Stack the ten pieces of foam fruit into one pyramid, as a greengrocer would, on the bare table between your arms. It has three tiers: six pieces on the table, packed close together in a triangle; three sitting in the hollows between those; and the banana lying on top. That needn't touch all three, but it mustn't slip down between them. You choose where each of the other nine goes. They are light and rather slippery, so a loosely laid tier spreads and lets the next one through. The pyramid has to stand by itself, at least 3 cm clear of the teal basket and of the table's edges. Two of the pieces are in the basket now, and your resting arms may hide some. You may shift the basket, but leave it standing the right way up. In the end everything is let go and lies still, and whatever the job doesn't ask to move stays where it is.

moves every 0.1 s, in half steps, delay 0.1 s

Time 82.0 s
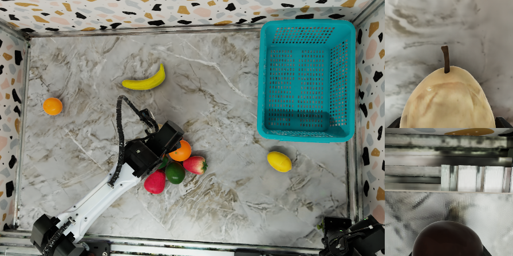C582 R579706191529596499499500400046 L446707260491596528594499534080

R500498500500500500493
R500480500500500500493 L498480499
R500458500 L498460499
R485438506 L498432499
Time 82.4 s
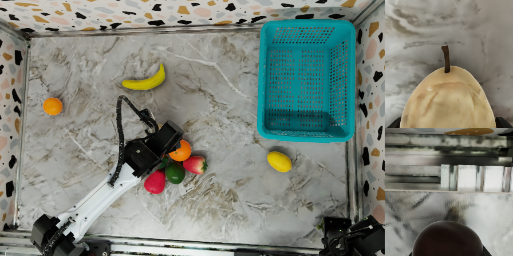C582 R578705190528596499499499400046 L446707260491596527594499534080

R473420512 L499410502
R451426518504496497490 L484402505500504500500
R431440516500492500490 L466402504497508501500
R421458513496486503490 L442416506495510502500
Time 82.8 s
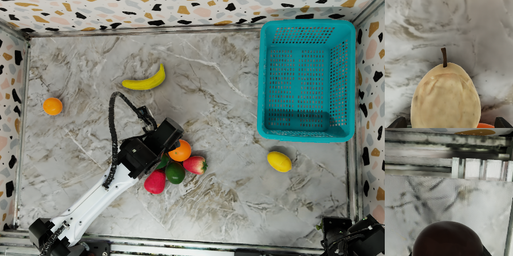C582 R574696194529596502503501400046 L446699260490596527594500533080

R420466512496484503490 L421422513496508500500
R424470513498482499490 L412432522497508498500
R426472514499478497490 L412444522499510497500
R428474514499476497490 L415460517497512498500
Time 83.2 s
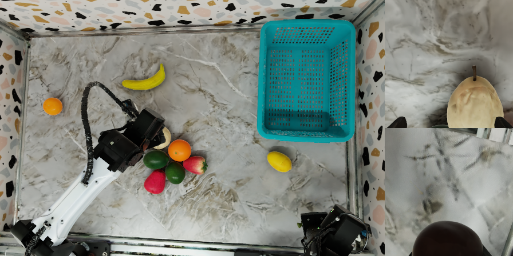C582 R559693198526596506518501402046 L435692264489597523595503532080

R428478514497474496490 L419470514497512498500
R429478515497472496490 L423472519497512496500
R431476516500472496490 L422470520500512496500
R434472520503472495490 L422466525503512495500
